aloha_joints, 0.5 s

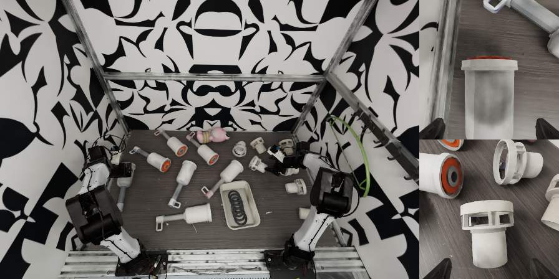R joints -16 112 77 -39 -46 -67, 428 -308 89, 39 62 -67, 85 -53 0, 76. L joints 28 100 72 -35 12 22, 383 467 102, 48 2 -88, 6 -100 2, 87. Camera -91 66 900, 65 -5 -76, -3 -100 4
[0.487, 1.738, 1.250, -0.609, 0.213, 0.377, 1.00, -0.284, 1.952, 1.350, -0.672, -0.799, -1.175, 0.87]

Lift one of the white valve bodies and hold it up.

[0.488, 1.738, 1.250, -0.609, 0.213, 0.377, 1.00, -0.287, 2.008, 1.416, -0.766, -0.844, -1.267, 0.87]
